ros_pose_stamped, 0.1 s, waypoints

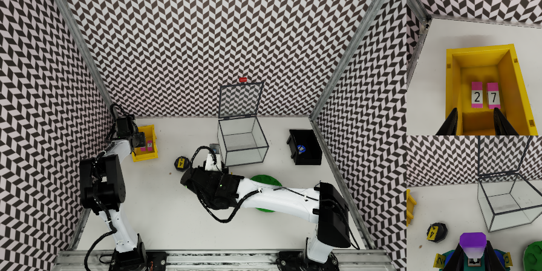R 292 30 240, 92 -7 -38, -7 -100 1, 21. L 500 385 109, 68 9 -72, 13 -99 0, 42. Camera -117 62 886, 63 1 -77, 0 -100 -1
right_pose: {position: {x: 0.2921, y: 0.0304, z: 0.2397}, orientation: {x: 0.829, y: -0.026, z: 0.558, w: 0.023}}
right_gripper: {position: 0.0211}
left_pose: {position: {x: 0.5002, y: 0.3852, z: 0.1091}, orientation: {x: -0.927, y: -0.060, z: -0.370, w: 0.025}}
left_gripper: {position: 0.0420}

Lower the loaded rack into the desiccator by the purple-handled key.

right_pose: {position: {x: 0.2939, y: 0.0323, z: 0.2333}, orientation: {x: 0.831, y: -0.026, z: 0.555, w: 0.018}}
right_gripper: {position: 0.0048}
left_pose: {position: {x: 0.5001, y: 0.3852, z: 0.1089}, orientation: {x: -0.926, y: -0.061, z: -0.371, w: 0.025}}
left_gripper: {position: 0.0419}
